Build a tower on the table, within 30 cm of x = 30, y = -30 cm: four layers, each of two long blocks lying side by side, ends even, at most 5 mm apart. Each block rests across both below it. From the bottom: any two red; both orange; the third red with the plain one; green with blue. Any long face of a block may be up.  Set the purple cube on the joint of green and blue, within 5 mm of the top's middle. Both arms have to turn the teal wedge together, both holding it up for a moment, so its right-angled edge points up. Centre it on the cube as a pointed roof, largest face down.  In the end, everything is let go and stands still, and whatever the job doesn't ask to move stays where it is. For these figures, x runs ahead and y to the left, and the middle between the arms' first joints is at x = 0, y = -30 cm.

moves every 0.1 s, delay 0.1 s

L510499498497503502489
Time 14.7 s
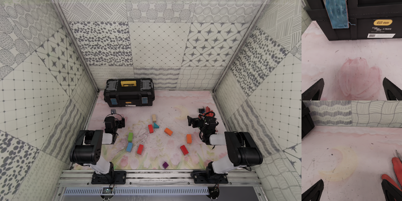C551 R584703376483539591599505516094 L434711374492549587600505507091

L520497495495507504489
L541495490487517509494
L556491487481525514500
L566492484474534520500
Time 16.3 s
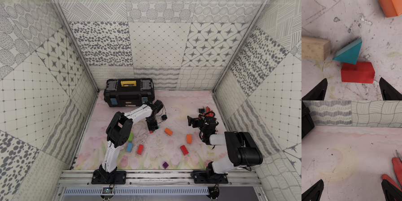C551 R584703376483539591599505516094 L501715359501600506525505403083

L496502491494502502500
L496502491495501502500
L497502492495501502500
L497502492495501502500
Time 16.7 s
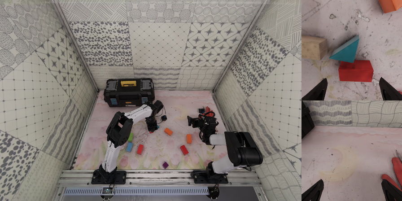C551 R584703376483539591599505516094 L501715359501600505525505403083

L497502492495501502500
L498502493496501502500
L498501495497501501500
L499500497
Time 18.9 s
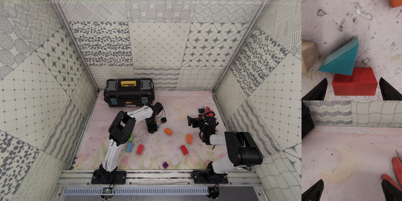C551 R584703376483539591599505516094 L500722358499600501524501403083

L497505499
L499502500
hold
hold
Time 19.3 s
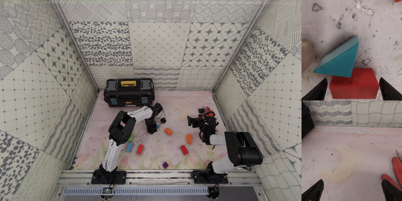C551 R584703376483539591599505516094 L500723358499600501525501403083

hold
hold
hold
L500500500500500500468
L500500500500500500468
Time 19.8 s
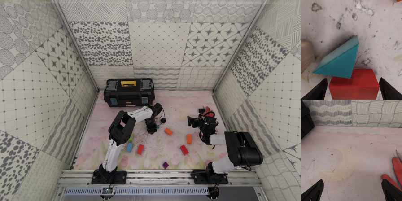C551 R584703376483539591599505516094 L500723358499600501525501403063

L500500500500500500484
L500500500500500500492
L500500500500500500492
L500500500500500500492
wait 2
L500480500
L499461500
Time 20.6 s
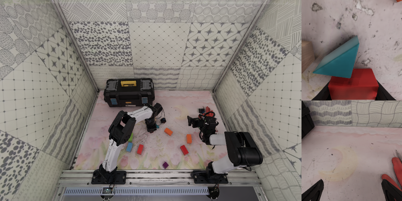C551 R584703376483539591599505516094 L500723358499600501525501403060

L504448493500496500490
L510440488501492499490
L522450465501480499490
L535460444501470499490
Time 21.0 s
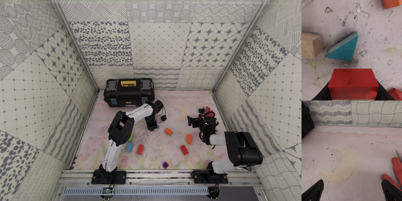C551 R584703376483539591599505516094 L503711354498600500535501407060

L543481432501464499490
L541499431500460499490
L526512455501465499490
L516515480503471498490
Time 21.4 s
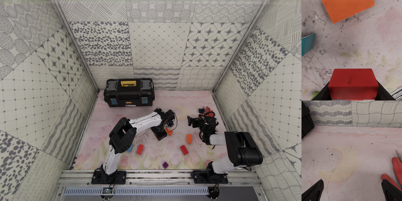C551 R584703376483539591599505516094 L514713332495600497557500418059

L510507499504480496490
L507502507504488496490
L506498506504494497490
L503497505504497498490
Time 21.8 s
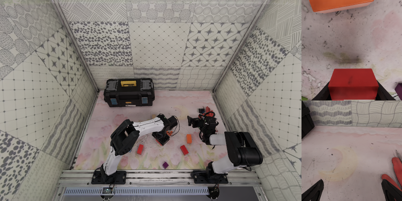C551 R584703376483539591599505516094 L516716331498600498570500428059

L501497504503498499490
L501496503
L501494504
L501494504
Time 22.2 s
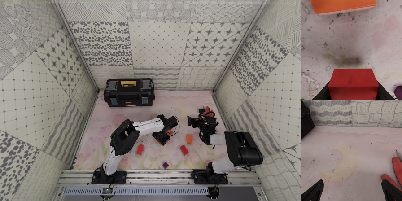C551 R584703376483539591599505516094 L517717331498600498571500429059

L501494503
L501495503
L501495503
L501495503
L501495502
L501495501
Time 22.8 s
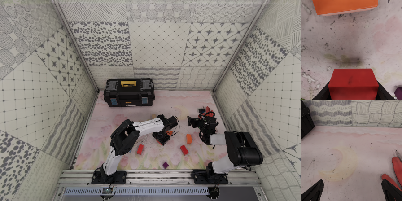C551 R584703376483539591599505516094 L516717331498600499571501429059

L502495501
L501496501
L501498501
hold
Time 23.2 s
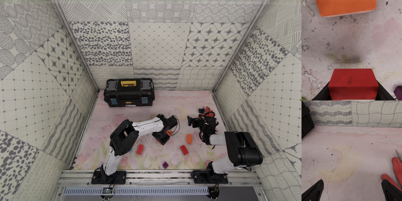C551 R584703376483539591599505516094 L517716331498600500571501429059

hold
L500504501501500499490
L500508501
L500514501
L498519499
L497521498
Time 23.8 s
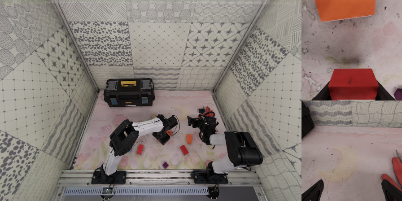C551 R584703376483539591599505516094 L517717332501600501571501430059

L497521498
L496519498
L496518498
L495517498
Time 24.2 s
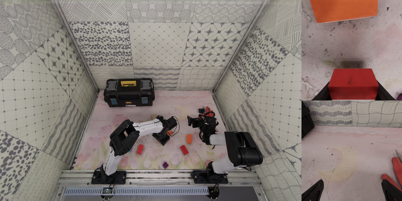C551 R584703376483539591599505516094 L518719332502600502571500430059

L495515497
L494515497498500503490
L493515496498500503490
L493515496498500503490
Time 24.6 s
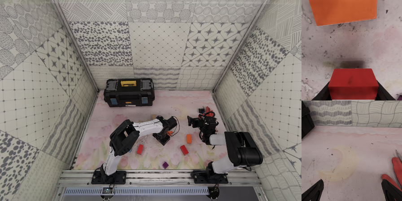C551 R584703376483539591599505516094 L518720332503600503571500430059

L494513497498500503490
L497509499
L498507500
L498504500
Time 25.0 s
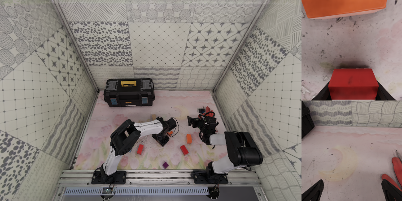C551 R584703376483539591599505516094 L517722332501600501571501430059

hold
hold
hold
R500500500500500500489 L500500499500501500524
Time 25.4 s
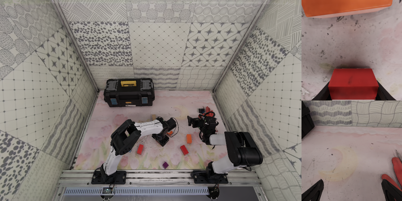C551 R584703376483539591599505516094 L517723332500600501571501430059

R500500500500500500489 L500500499500500500524
R500500500500500500494 L500500499500500500516
hold
hold
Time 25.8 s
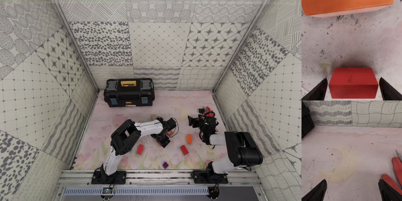C551 R584703376483539591599505516084 L516723332500600501571501430082

hold
R493499496497502501500 L500486500
R485499493493504502500 L500472500
R471498486485509504500 L494462497500506500500
R464496482478515505500 L490455497501511499500
R462498480471522506500 L474458490501523498500
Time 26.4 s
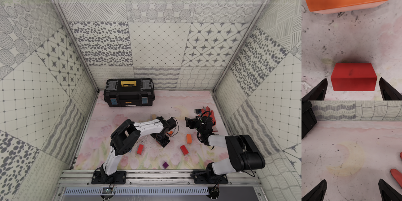C551 R573702372483548586598509515084 L515718331498600500569501427082

R467505476464527506500 L460463485501534498500
R472516469456532506500 L448474480501544500500
R474522462451534505500 L446482479500550501500
R472527455446535504500 L449489479500554500500
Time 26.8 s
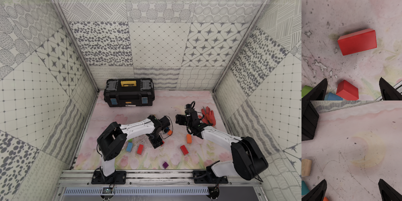C551 R554699370491572569598520491084 L501711326499600501540501408082

R469527449444536504500 L450492480501556500500
R467531445445535503500 L457500483501550499500
R464534442446534504500 L466506486501544498500
R477535447456527502500 L482510493501533497500
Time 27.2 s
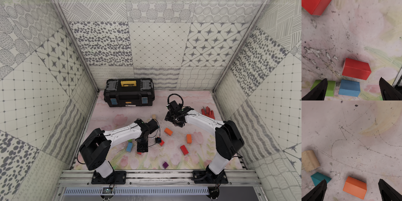C551 R537708360499597523587512452084 L483712319497600499491499400082

R489531456466521501500 L493511498502524496500
R500520468478514500500 L503505503503515495500
R501510480487508499500 L505501504503508495500
R501502489493505499500 L506497504502504496500
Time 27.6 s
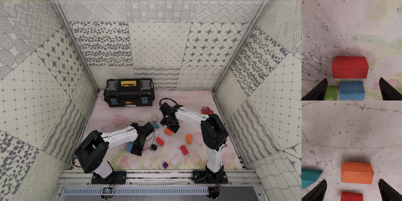C551 R535715352500600503580502439084 L482716319498600500476500403082

R501500493495503499500 L505496503502502496500
R502500494496502499500 L503495501501502497500
R502500494496501498500 L502495501501501497500
R503500494496501498500 L502495500
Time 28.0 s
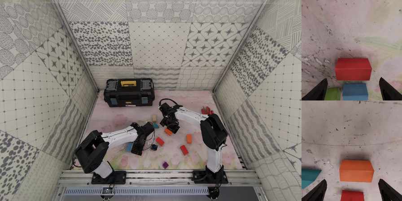C551 R535715352499600502579502439084 L482716319498600501475501403082

R503500494496501498500 L502495500
R503500495497501498500 L502496500
R502500496 L502497499
R502500497 L501499499
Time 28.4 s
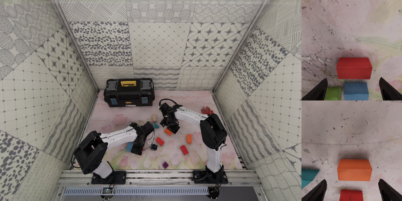C551 R535715351500600500578499438084 L482715320500600502474502403082

hold
hold
hold
hold
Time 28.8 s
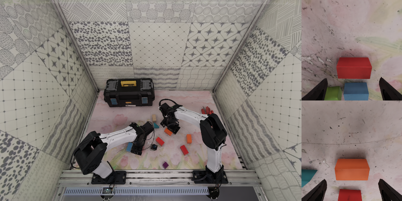C551 R536715350501600499578498437084 L482715319500600502474502403082

hold
hold
R499505500 L500504500
R499509500501501500500 L499509500500501501500
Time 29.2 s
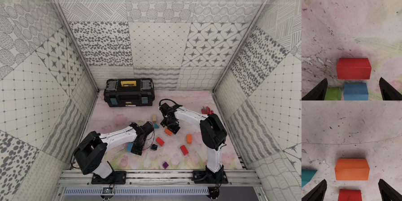C551 R536715350501600499578498437084 L482715319501600502474502403082

R499515500 L499515500
R500520499 L500519501
R501522499 L500520501
R500520499 L501519502
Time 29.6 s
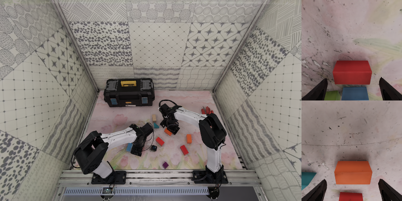C551 R535719350501600499577499437084 L482719319501600501474502404082

R500515500 L501514502
R500512500 L501511503
R500509500 L500508502
R501507499 L500506501
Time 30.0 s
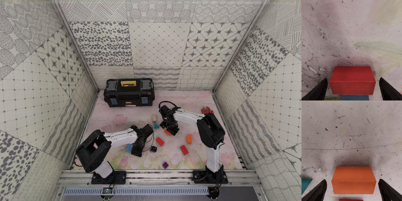C551 R535722351500600500577500437084 L482722319501600502474503404082

R502506498 L499505500
R502506498 L499505500
R502506497 L498505500
R502505498 L499504500
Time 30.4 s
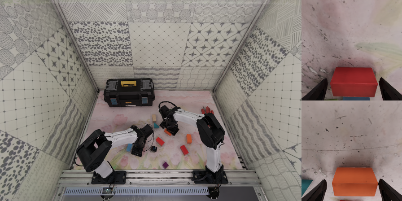C551 R535723350501600500577499437084 L482723319501600502474502404082

R501503499
hold
hold
hold
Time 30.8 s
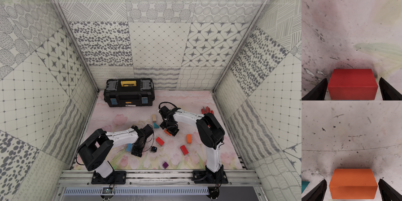C551 R535723350500600500577500437084 L482723319500600501474501404082

hold
R501500500500500500468 L500499501500500500468
R501500500500500500468 L500499501500500500468
R501500500500500500483 L500499501500500500484
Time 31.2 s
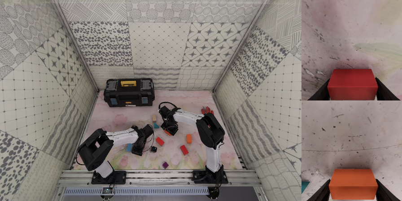C551 R535723350501600500577499437059 L482723319500600501473501404059

R500500500500500500493 L500499501500500500492
R500500500500500500493 L500499501500500500492
R500500500500500500493 L500499501500500500492
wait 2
R501486500 L500485500
R500472500 L501471500
R502465501 L507462502500492499490
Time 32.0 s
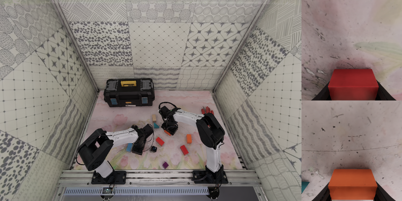C551 R536723350501600498577498437059 L482721320500600501473500404059

R502459504 L512459501500485499490
R512462510 L523468501499470500490
R522465514 L532477500498459501490
R531472520 L540487500497449501490
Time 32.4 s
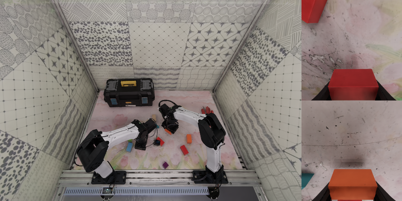C551 R537716351502600497577497436059 L490709323502600503493503400059

R536477524 L542493502496442501490
R533480523503498502490 L542500504497439501490
R528482522503497502490 L544504505498438500490
R519483518504496502490 L532512501498450500490
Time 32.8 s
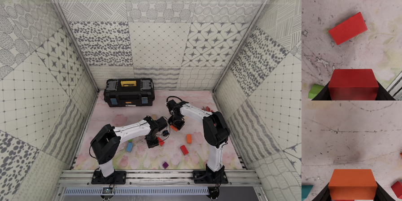C551 R549715357503600496575495434059 L505709326500600502545501410059

R513484515504496502490 L519517498498462500490
R506485510504496502490 L508514497499476500490
R503485508504497502490 L506510499500485499490
R501485508504498502490 L505506498500492499490
